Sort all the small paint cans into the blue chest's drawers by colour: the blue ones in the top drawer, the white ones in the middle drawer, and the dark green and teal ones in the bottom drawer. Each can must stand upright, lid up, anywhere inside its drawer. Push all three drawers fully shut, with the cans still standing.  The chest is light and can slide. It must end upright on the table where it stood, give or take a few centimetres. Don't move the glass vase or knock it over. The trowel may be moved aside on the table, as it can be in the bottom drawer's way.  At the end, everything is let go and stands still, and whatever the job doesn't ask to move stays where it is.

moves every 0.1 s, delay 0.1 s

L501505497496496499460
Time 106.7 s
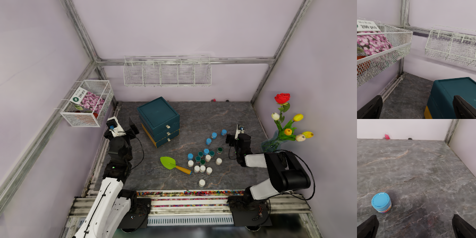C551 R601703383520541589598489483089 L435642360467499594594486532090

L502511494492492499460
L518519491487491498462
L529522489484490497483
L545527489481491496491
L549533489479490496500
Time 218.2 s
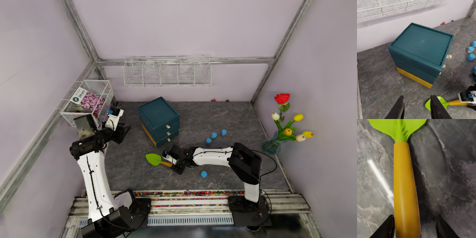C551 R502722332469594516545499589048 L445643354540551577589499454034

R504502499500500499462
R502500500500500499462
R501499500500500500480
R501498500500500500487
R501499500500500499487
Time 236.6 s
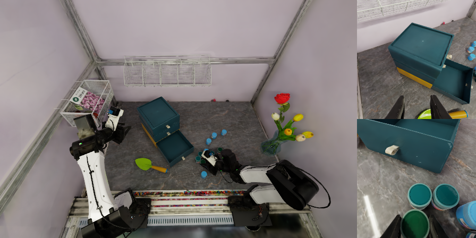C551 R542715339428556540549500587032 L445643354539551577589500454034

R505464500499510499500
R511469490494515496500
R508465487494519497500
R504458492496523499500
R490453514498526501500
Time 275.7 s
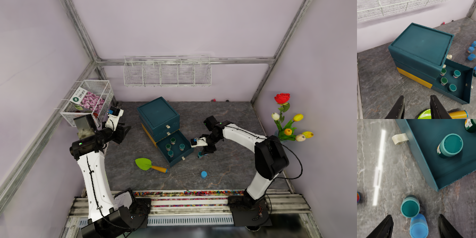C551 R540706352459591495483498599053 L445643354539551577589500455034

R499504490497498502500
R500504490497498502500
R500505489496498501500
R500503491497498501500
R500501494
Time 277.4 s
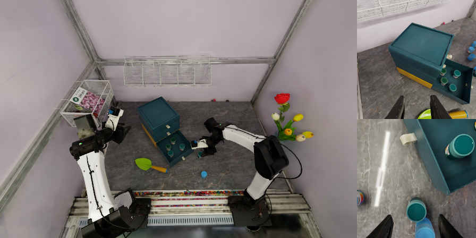C551 R540708350457590491481500598053 L445643354539551577589500455034

R496528507503500501500
R497530505
R498528504500500500500
R498518505
R497511505
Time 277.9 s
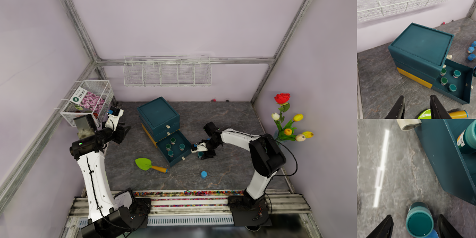C551 R540717349457590491481501598053 L445643354539551577589500455034

R498506504
R498505503
R498504503
R498504503
R498504503
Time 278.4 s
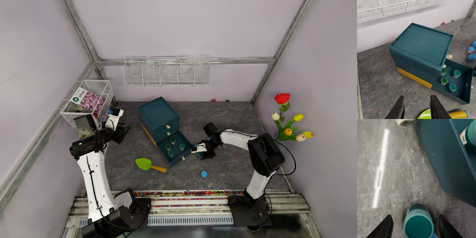C551 R540718349457590491481500598053 L445643354539551577589500455034

R498504503
R498504502500500500473
R499504501499500500473
R499502501499500499485
R500502501499501499494
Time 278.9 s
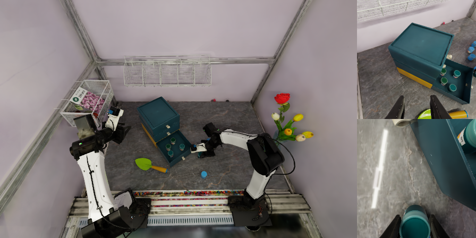C551 R540718350457590492481499598033 L445643354539551577589500455034

R500502501499501499494
R501502501500501499494
R501494501500501499504
R501487501
R500478501
R500469502500503499500
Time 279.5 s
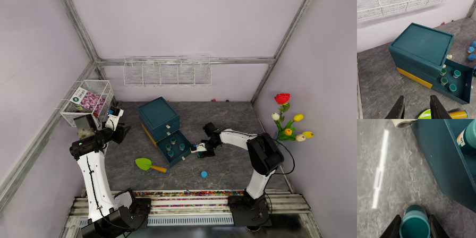C551 R540718350457590491481501598033 L445643354539551577589500455034

R493459496499505498500
R487452488498507497500
R472439483500508497500
R461431482501509497500
R451440494503509498500
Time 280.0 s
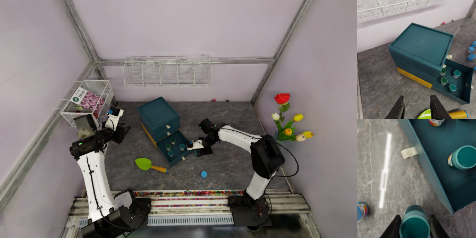C551 R532706347459590490484504599033 L445643354539551577589500455034

R448454505503510499500
R446484522502509499500
R444510534501507499500
R454526538501504499500
R463527537502501501500
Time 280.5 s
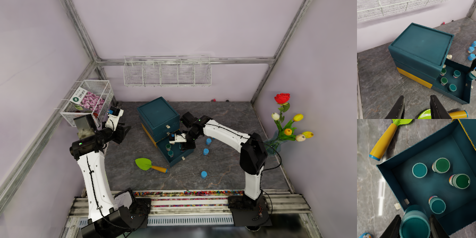C551 R508697352458590493489503599033 L445643354539551577589500455034

R476515528504500502500
R484505522504500503500
R490495514505500503500
R493489510505500504500
R495488508505500504500
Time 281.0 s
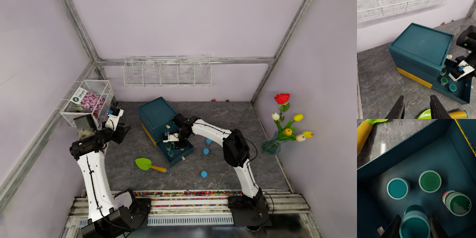C551 R501708359460591491489505599033 L445643354539551577589500455034

R496487507504500503500
R496488507504500503500
R497488506504500503500
R497489506504500503500
R498489505503500502500
R498490504503500502500
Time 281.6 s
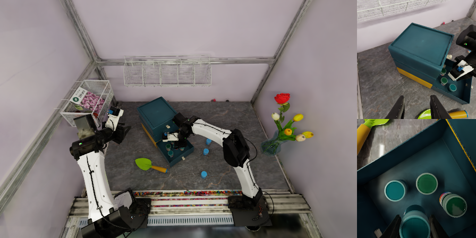C551 R500707360458591493489503599033 L445643354539551577589500455034

R499490503
R500493502
R501493501
R501494501
R501495501
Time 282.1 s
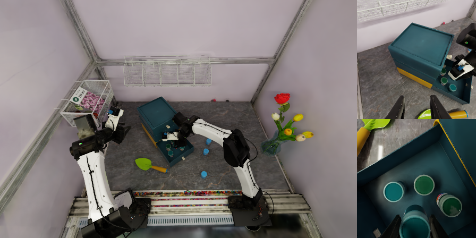C551 R500706360457590494489501599033 L445643354539551577589500455034

R501498501
hold
R501503500
R501502500
R501502499
R500503499
R500502499
R500502499
R500502499
R500502499
R500502499
R498508501500500500500
R496513503501500501500
R497523503
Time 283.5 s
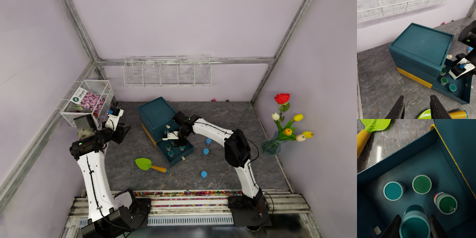C551 R499704361456590496489500599033 L445643354539551577589500455034

R499533501
R501535499
R501533499498499499500
R500524500
R500519500498500498500
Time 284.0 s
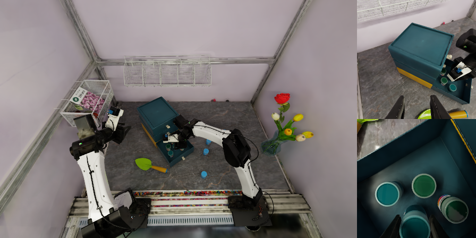C551 R500712361456590497489498599033 L445643354539551577589500455034

R501517498497500498500
R502517497497500498500
R502517497497500498500
R502518497497500497500
R502516497497500497500
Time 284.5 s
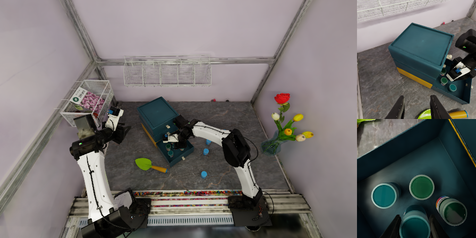C551 R499712361455589497489498599033 L445643354539551577589500455034

R502511498
R501503499499500499516
R500499499500500500516
R500498499500500500512
R500498499
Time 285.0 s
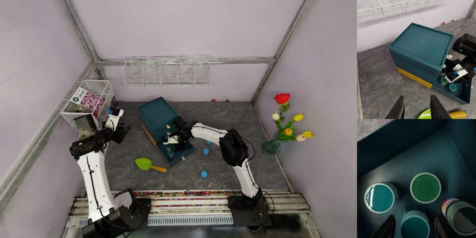C551 R500716361457590495489501599047 L445643354539551577589500455034

R500498499
hold
R503492499
R506486499
R510473500
R514460502500500501500
R510449504501505505486
R503443505503509510486
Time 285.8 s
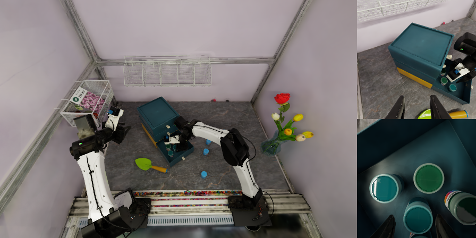C551 R503714360460591493490503599045 L445643354539551577589500455034

R497436500504519517492
R495433494504527523500
R500437488506539529500
R502437489509547534500
R506453486513552536500
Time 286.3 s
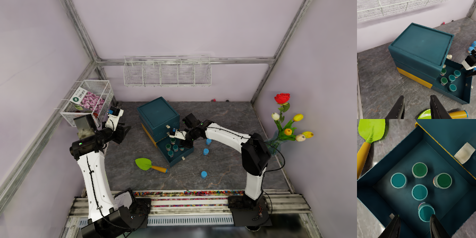C551 R508697356446583510518500598035 L445643354539551577589500455034

R507465491517555537500
R509485492519552536500
R511495494521549536500
R509501496520540530500
R508500497519533525500
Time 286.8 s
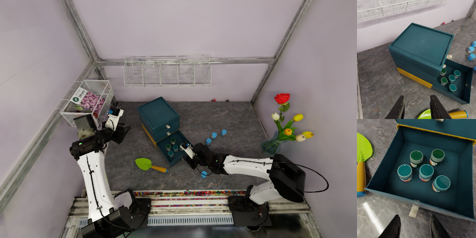C551 R516703341443564551565497576035 L445643354539551577589500455034

R501496502515523519500
R500502501510515512500
R499495505506510509500
R497488507505507508500
R496484507505506508500
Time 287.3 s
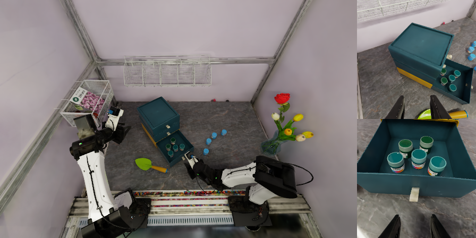C551 R519710337449554567578496563035 L445643354539551577589500455034

R496485506504504507500
R496487505504504506500
R496489504503503505500
R497490503503503504500
R498493502502502503500
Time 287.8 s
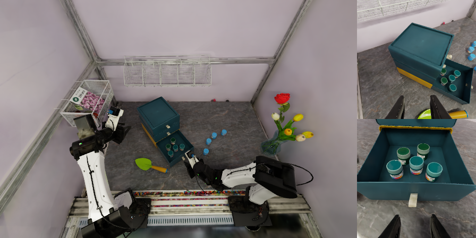C551 R518708338449550570580498560035 L445643354539551577589500455034

R498495502
R499497501
hold
hold
hold
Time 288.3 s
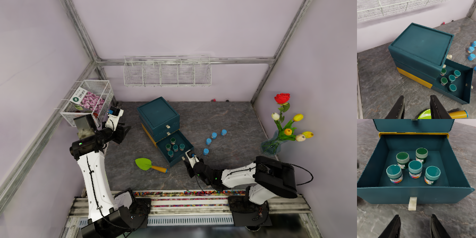C551 R518706339449547572581499559035 L445643354539551577589500455034

R494502503501499502500
R489504505501499504500
R485514510501498502500
R482521514
R478516520500497500500
R477510525
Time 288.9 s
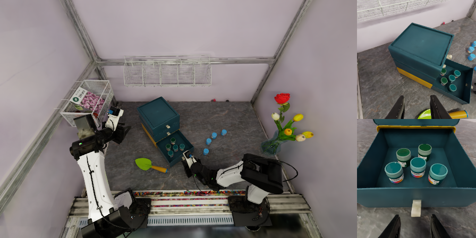C551 R514713341449548572581498559035 L445643354539551577589500455034

R472499533502497502500
R469496538503497502500
R467495542504497502500
R467495544504497503500
R467494545504497503500
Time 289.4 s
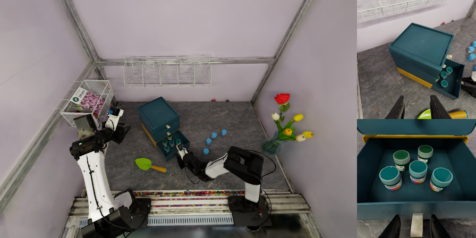C551 R504714355449546573581498558035 L445643354539551577589500455034

R467493546505497503500
R469492543504497503500
R472492540504498503500
R478494531503498502500
R483497525
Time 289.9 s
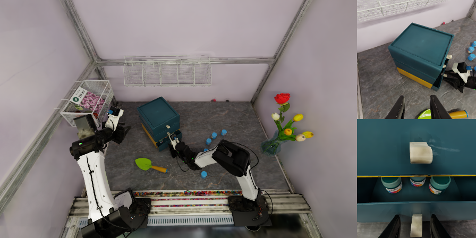C551 R492713371447540575582499558035 L445643354539551577589500455034

R488499519
R490499517501498500500
R493499512
R496500508
R498500506
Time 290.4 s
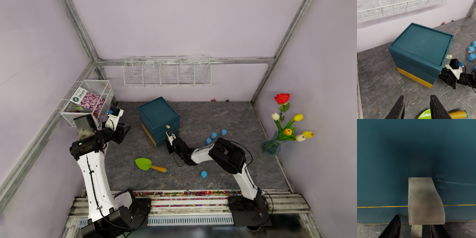C551 R488712377447539576582499558035 L445643354539551577589500455034

R497500506
R498500506
R498500506
R498500506
R498500506
R502497501
R506494497500499500500
R515483484499500500500
R525472472498501499500
R530452467495502496500
R526439465492502493500
R518431475491501492500
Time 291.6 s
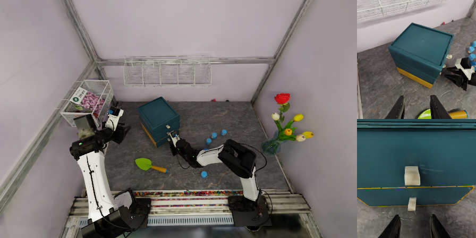C551 R495703370448541575582499557035 L445643354539551577589500455034

R514435484490500490500
R507446496492498491500
R505456501494497492500
R506476502495497493500
R504486504496497495500
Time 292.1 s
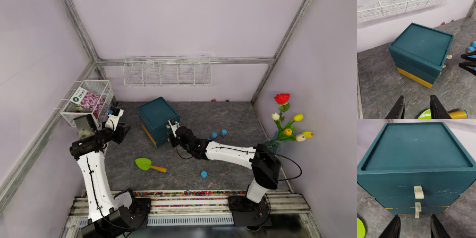C551 R494671367449544574582501557035 L445643354539551577589500455034

R505494503497497496500
R504497501498497497500
R503498499498497497500
R502498499499497498500
R502496500
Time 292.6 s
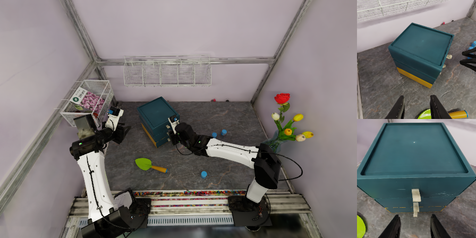C551 R495671368450547572582499557035 L445643354539551577589500455034

R502496500
R502495500
R501495500
R501494500
R500494500
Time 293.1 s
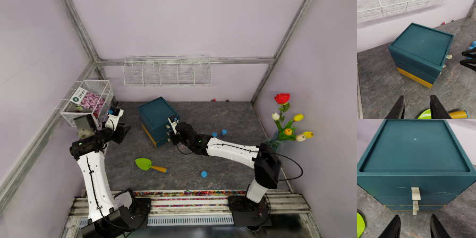C551 R495671368449549571581499559035 L445643354539551577589500455034

R501495500
R500497500
hold
hold
hold
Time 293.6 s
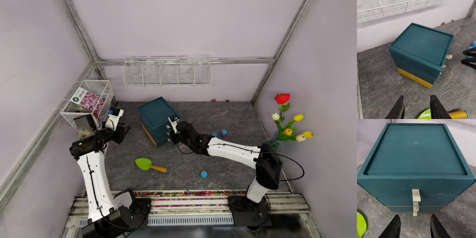C551 R495670368448548571580499559035 L445643354539551577589500455034

R496504505
R492507509501500501500
R487517517
R482531523
R482534523498500498500
R484528519498500497500
R489514512
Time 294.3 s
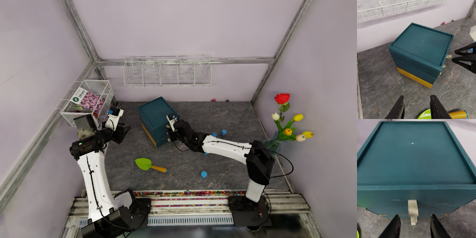C551 R492674374449547572581499558035 L445643354539551577589500455034

R492508506
R496512503
R497515501
R497516501
R497515501
R497514501
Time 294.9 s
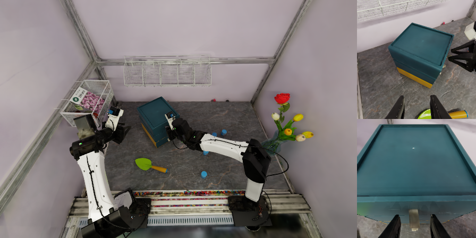C551 R490674376449547572581499559035 L445643354539551577589500455034

R498510501
R499504501500500500476
R499500501501500501476
R499499501501500501486
hold
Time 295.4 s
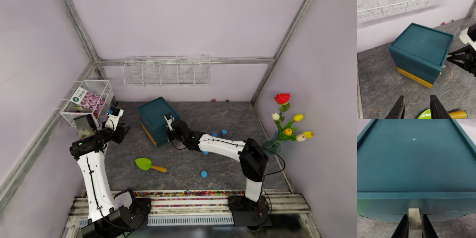C551 R490677376449549571581498559015 L445643354539551577589500455034

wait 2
R503498496501500502506
R507497491
R518498478501501502500
R528498464
R538499455498503499500
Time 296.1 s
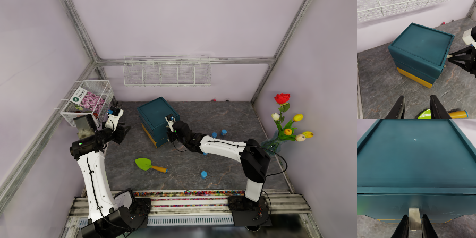C551 R491677374447545572580499560015 L445643354539551577589500455034

R541500451497504498500
R542500451498505498500
R542501451498505498500
R540501454498504498500
R537501456498504498500
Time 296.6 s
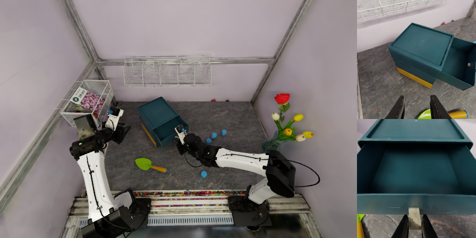C551 R505677356447546571580499560014 L445643354539551577589500455034

R529500466498503498500
R522499474499502498500
R514499484
R510499489
R508499492
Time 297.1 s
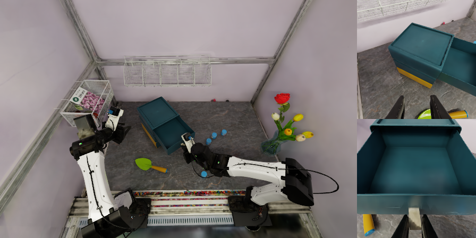C551 R512677346447547571580499560014 L445643354539551577589500455034

R508498493
R507498493
R508499493
R507499494
R505499497
R503499500
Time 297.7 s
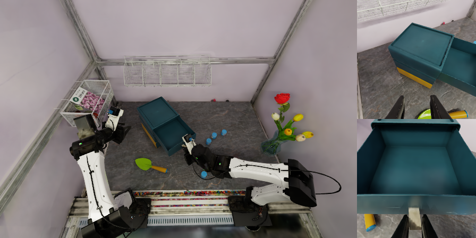C551 R513677344448548571580499560015 L445643354539551577589500455034

R502498502
R501498502
R501498502
R501499502
R501499502
R501498502
R501499502
R501499502
R501498502
R501499502
R501499502
R501499502
R501499502
hold
R500499501500501501520
R500498500500501501520
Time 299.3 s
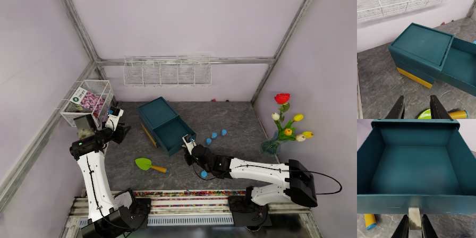C551 R514677344449548571581498559018 L445643354539551577589500455034

R498499499499499501513
R495501497498497501500
R494502496498497501500
R494502496498497501500
R499500491498497501500
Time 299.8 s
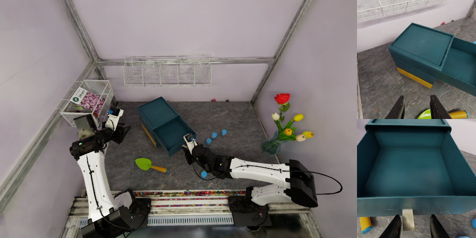C551 R515676345451547574582497557034 L445643354539551577589500455034

R505497488498498500500
R510497482497497498500
R512500478496496497500
R518516473493492493521
R523531468490489490521
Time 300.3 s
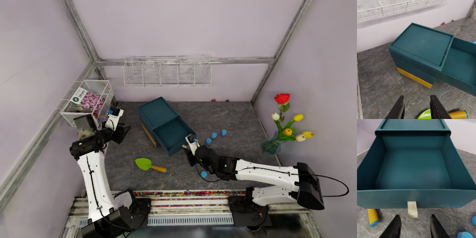C551 R517672341448547571581500559038 L445643354539551577589500455034

R534551460486484485511
R542562454483481482500
R545569457483481482500
R545571463485483483500
R540567473488487485500
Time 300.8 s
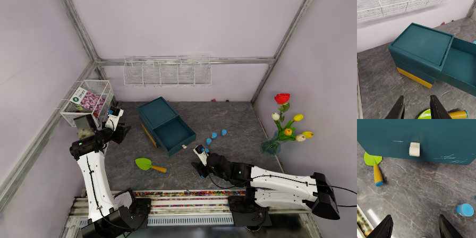C551 R530686328443562554570501571054 L445643354539551577589500455034

R533560478491489487500
R523546485494493491500
R517536490496495493500
R510523494498497496500
R505514496499497498500
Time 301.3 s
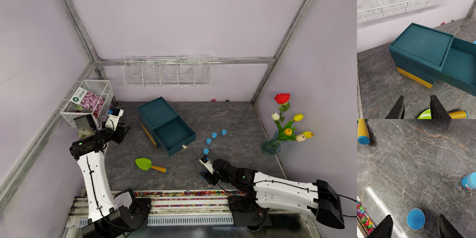C551 R542705322449574544565500576054 L445643354539551577589500455034

R502508497
R501507498
R502509498
R503509498
R503508498
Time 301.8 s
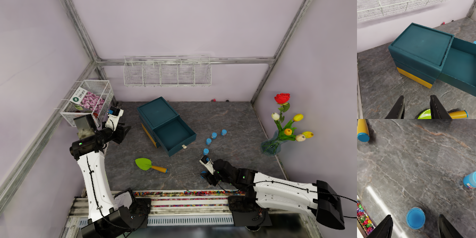C551 R542705322448574543564500577054 L445643354539551577589500455034

R502506498
R500503499
hold
hold
hold
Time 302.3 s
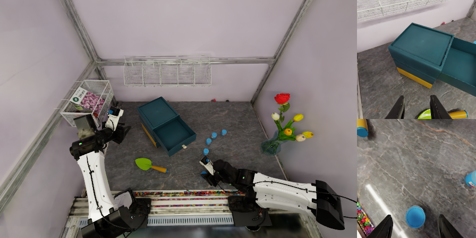C551 R542706321448574543563499578054 L445643354539551577589500455034

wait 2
R497504502501500502500
R492506504503500504500
R492515504502500504500
R492519504502500504500
R495520502502500503500
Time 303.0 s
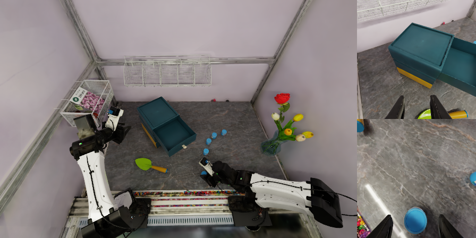C551 R542712321448574543563499578054 L445643354539551577589500455034

R497518501501501502500
R497509501501501501500
R497502502
R496497502
R497497501
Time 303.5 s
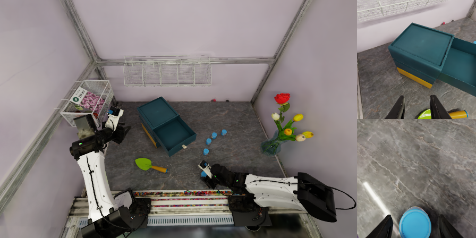C551 R542719321449575542563499578054 L445643354539551577589500455034

R499498501
hold
hold
hold
R500499500500500500472
R500499500500500500472
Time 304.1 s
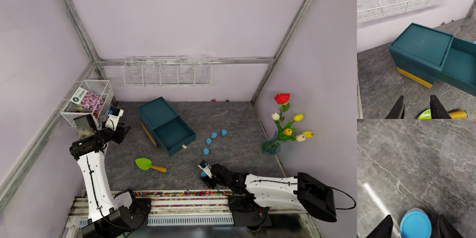C551 R542718321449575542563499578048 L445643354539551577589500455034

R500499500500500500485
R500499500500500500495
R500499500500500500495
R500499500500500500495
R497490502501500501505
R495481503501500503500
R492461504502500503500
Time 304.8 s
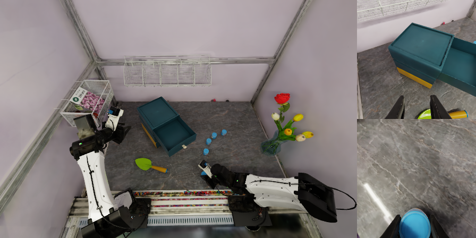C551 R542718321448574542563499578032 L445643354539551577589500455034

R488445506502499503500
R489437505499497498500
R494441502495496491500
R491444503493495488500
R485444505494493488500
